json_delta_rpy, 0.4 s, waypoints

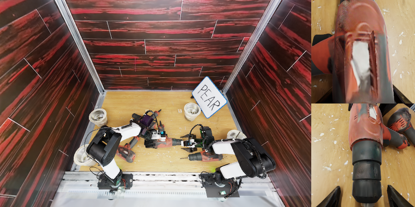R 222 -116 31, 25 80 -54, 91 0 42, 70. L 224 66 35, -7 -51 -86, -100 4 6, 69. Camera -134 62 897, 63 0 -78, 0 -100 -1

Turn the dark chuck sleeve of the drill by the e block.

{"right": {"position": {"x": 2.8, "y": 1.8, "z": 3.4}, "rotation": {"roll": -0.2, "pitch": -0.7, "yaw": -0.1}, "grip": 0.28}, "left": {"position": {"x": -0.2, "y": 0.1, "z": -0.2}, "rotation": {"roll": -0.2, "pitch": 0.0, "yaw": -0.2}, "grip": 0.30}}
